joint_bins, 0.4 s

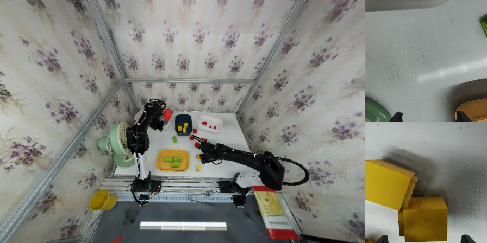R joints 49 81 46 -45 8 34, 179 -123 52, 24 5 -97, 27 -96 2, 58. L joints -8 116 111 -86 1 10, 374 256 155, 0 -1 -100, -28 -96 1, 43. Camera -148 66 854, 66 -1 -75, 1 -100 2

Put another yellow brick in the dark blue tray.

126 133 123 137 128 126 164 128 128 128 128 128 128 122
